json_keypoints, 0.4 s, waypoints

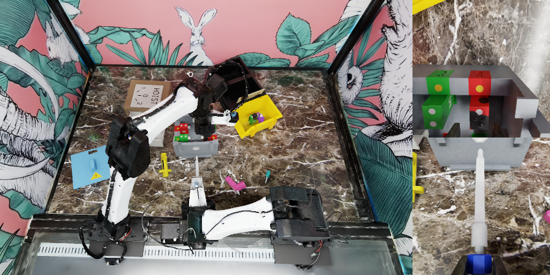R 107 38 72, 76 6 -65, 7 -100 0, 21. L 336 11 110, 2 -14 -99, -100 -7 -1, 29. Camera -97 6 875, 47 1 -88, 2 -100 0
{"right": {"points": [16.5, 31.5, 150.4, 105.9, 58.7, 72.3, 108.8, 18.2, 72.2]}, "left": {"points": [333.8, 28.5, 228.4, 311.2, 9.3, 109.5, 360.3, 12.9, 109.8]}}

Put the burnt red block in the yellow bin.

{"right": {"points": [16.6, 31.7, 150.5, 106.6, 48.4, 72.3, 108.1, 28.5, 72.3]}, "left": {"points": [331.8, 28.7, 189.4, 309.5, 10.2, 70.5, 357.8, 13.7, 70.7]}}
